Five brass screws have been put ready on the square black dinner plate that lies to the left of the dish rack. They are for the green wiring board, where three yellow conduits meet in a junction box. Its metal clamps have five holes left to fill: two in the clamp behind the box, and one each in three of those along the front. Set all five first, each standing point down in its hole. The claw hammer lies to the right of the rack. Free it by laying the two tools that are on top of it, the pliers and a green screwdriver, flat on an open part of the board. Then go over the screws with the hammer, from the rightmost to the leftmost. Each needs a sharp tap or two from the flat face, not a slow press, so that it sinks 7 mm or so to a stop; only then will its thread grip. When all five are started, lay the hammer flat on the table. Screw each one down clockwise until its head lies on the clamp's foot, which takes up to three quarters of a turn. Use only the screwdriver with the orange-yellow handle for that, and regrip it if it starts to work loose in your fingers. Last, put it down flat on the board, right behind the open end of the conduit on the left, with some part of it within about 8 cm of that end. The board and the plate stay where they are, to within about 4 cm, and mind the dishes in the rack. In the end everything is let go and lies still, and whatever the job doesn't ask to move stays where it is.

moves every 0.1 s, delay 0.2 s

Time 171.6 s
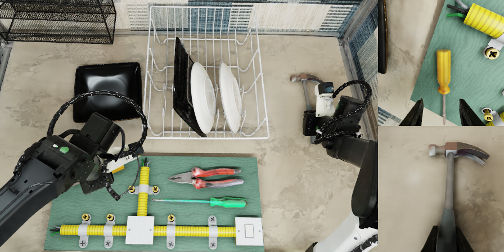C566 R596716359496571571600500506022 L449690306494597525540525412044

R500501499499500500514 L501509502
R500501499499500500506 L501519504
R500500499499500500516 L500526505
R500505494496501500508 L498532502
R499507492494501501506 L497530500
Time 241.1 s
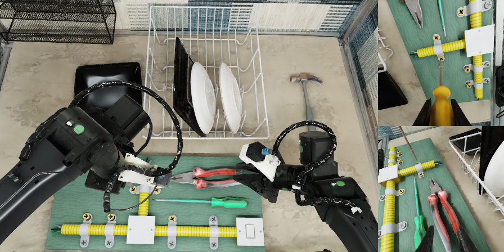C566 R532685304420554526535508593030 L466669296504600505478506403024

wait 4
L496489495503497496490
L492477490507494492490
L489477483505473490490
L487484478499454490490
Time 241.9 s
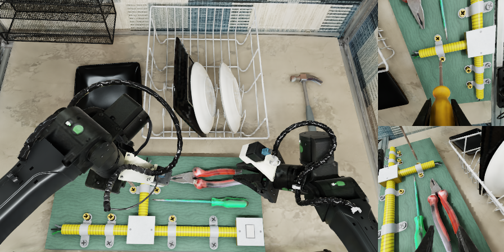C566 R532685304420554526535508593030 L466667296507599508480510402024

L486497476492439491490
L486507476486431492490
L487508475486427492490
L487505474487425491490
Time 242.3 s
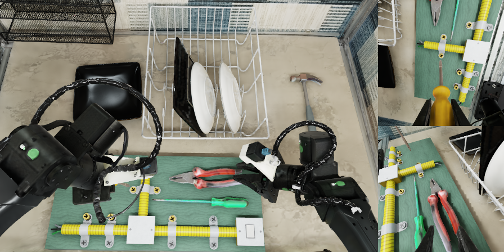C566 R532685304420554526535508593030 L461661289512598513538508408024

L486504473487424490490
L485504474487424489490
L485506475487424490490
L485507477487424490490
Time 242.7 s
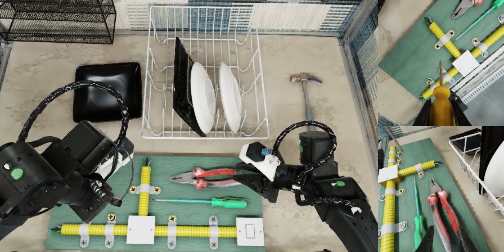C566 R532685304420554526535508593030 L457661282514598513585495448023

L490512484486424494490
L493516492484423498490
L498521500483428502490
L500524506482433505490
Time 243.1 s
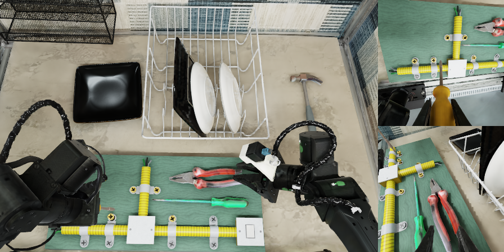C566 R532685304420554526535508593030 L455662276515598511597483518023

L499520504487453506490
L498513502493472505490
L496507499497485503490
L495506498498492503490
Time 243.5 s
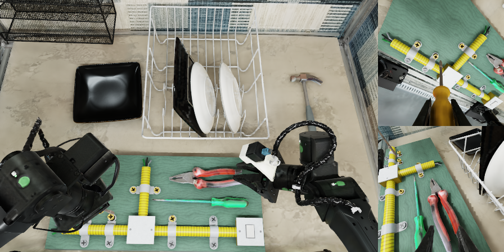C566 R532685304420554526535508593030 L457666278509599504575490565024

L495506498498496504490
L495506498498498504490
L495505498498499504490
L496504498499500503490
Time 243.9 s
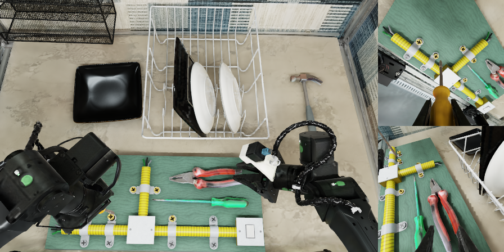C566 R532685304420554526535508593030 L457667278509600504571491570024

L496503499499500503490
L497502499
L498501500
hold
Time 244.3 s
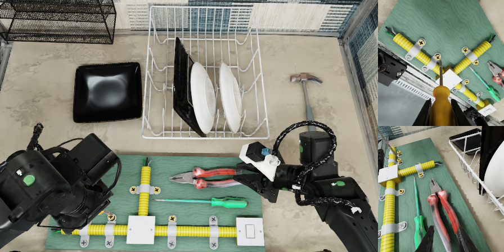C566 R532685304420554526535508593030 L456668278507600503571493571024

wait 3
L501503501499501501490
L502506502498501502490
L503508503496501504490
L504510503496501504490
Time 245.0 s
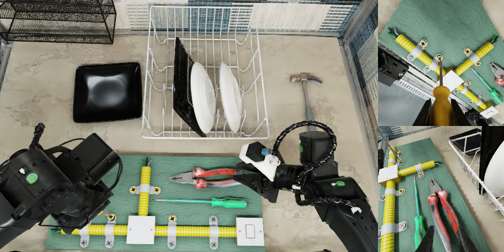C566 R532685304420554526535508593030 L456669278504600501571496571024

L503509502496501504490
L502507502497500503490
L501504502
L500502500
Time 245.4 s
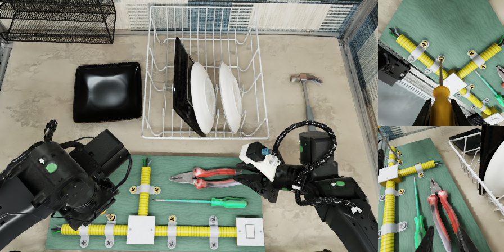C566 R532685304420554526535508593030 L457671279500600498571501571024

hold
hold
hold
L499503499500504499490
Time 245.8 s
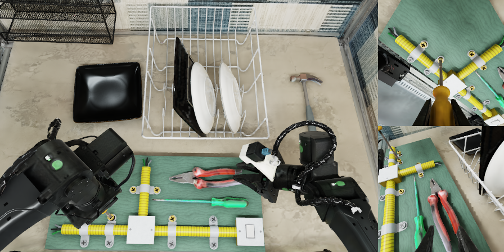C566 R532685304420554526535508593030 L457672280500600497572502570024

L499506499501507499490
L500505498501514499490
L500502498501521499490
L499502499501530499490
L499502499501538499490
L498502499501553499490
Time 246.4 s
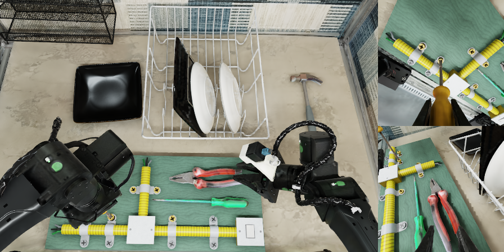C566 R532685304420554526535508593030 L457673279500600497581502559024

L498502499501565499490
L498502499501574499490
L499502499501579499490
L498503499501581499490
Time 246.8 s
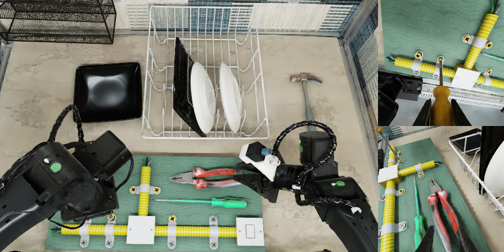C566 R532685304420554526535508593030 L456673279500600498600501509024

L498503499501582499490
L498504500501582499490
L499504501501582499490
L499504501500582499490
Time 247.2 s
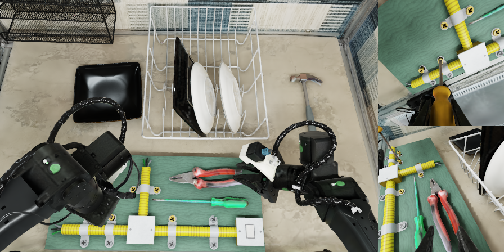C566 R532685304420554526535508593030 L455673279499600498572500430024

L499504501500583499490
L499504501500583499490
L500504501500583499490
L500504501501583499490
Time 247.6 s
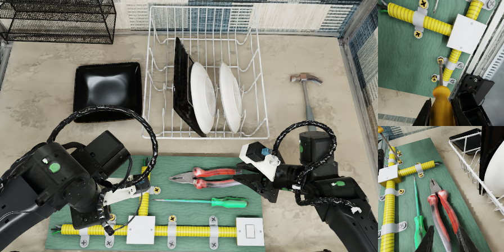C566 R532685304420554526535508593030 L455674280499600499512499401024

L500504501501584499490
L500505502501584499490
L501504502501584499490
L500502501500548500490
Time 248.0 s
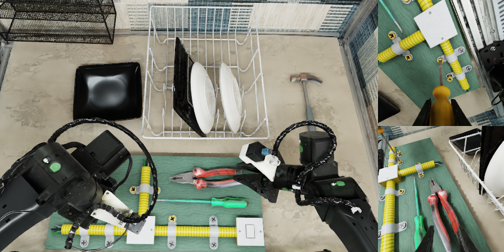C566 R532685304420554526535508593030 L455674280500600500438500421024

L500499500500512500490
L497491498503497497490
L495482496506495493490
L494477494509497491490
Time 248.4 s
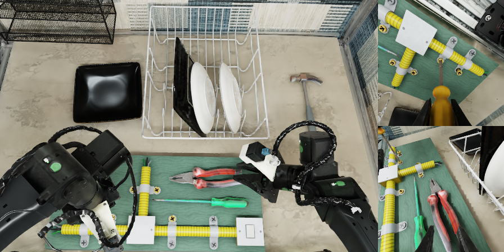C566 R532685304420554526535508593030 L455674281500600500416501446024

L493473493511497489490
L498483496505479492490
L503494499497460495490
L507499502494445495490
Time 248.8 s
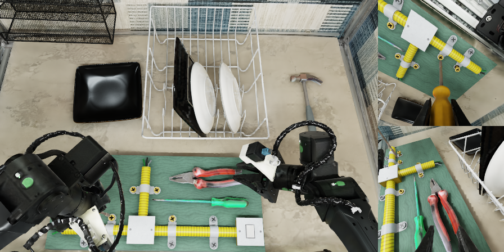C566 R532685304420554526535508593030 L452668278507599509419510443024

L507498503495436494490
L507494502497432492490
L506493502498430491490
L507493502498429491490
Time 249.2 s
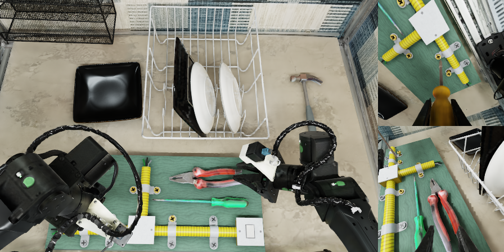C566 R532685304420554526535508593030 L452670278503600505461505408024

L507493501498429491490
L508496502497429492490
L510498502496429494490
L510498503498448495490
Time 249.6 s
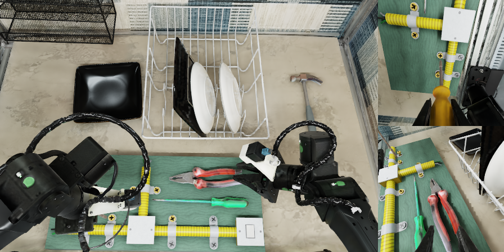C566 R532685304420554526535508593030 L452670277502600504536503407023

L510497503499468495490
L509495503501483495490
L508494503502492495490
L508494503502496495490
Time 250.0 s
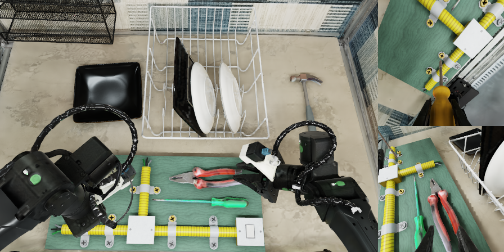C566 R532685304420554526535508593030 L452671277501600502564501423023

L508495503502498495490
L508495503502499495490
L507495503502500496490
L505496503502500497490
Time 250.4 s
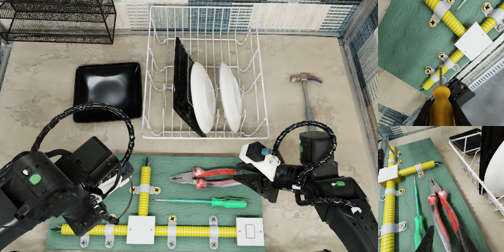C566 R532685304420554526535508593030 L453671277502600502567500426023

L503497502
hold
hold
hold
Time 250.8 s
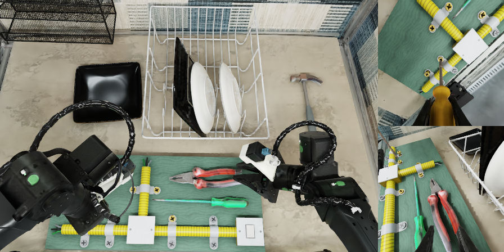C566 R532685304420554526535508593030 L454670278504600503567500426023

hold
L500502501499501501490
L501505501498501502490
L502508502497501504490
L503511503495501505490
L503512503495501505490
L502511503496500505490
L500507501497500503490
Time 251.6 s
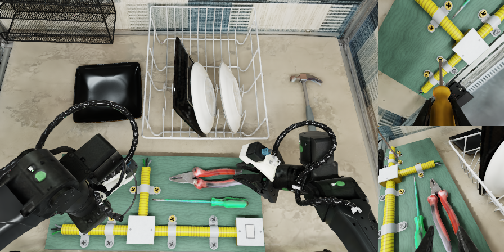C566 R532685304420554526535508593030 L455672279501600500567499426024

L499505500498500503490
L499505500498500503490
L499505500498500503490
L499505500498500503490
L499505500498500503490
L499505500498500502490
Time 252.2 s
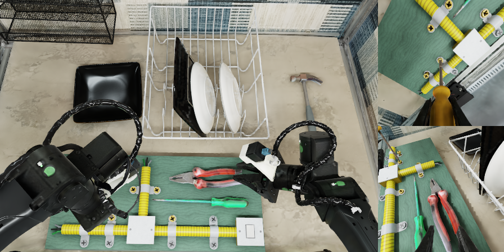C566 R532685304420554526535508593030 L456672279501600500567499426024

L498505500
L498505499
L498505499
L498505499
L498504499
L498504499
L495492496504500496490
L491480492510500490490
L491480492510500491490
L492483493508500493490
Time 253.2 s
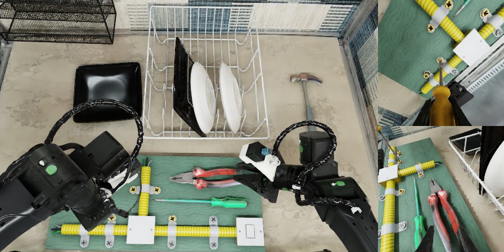C566 R532685304420554526535508593030 L456671279502600501567500426024

L496495497502500499490
L500502500498500502490
L501503501497501502490
L501502501498500502490
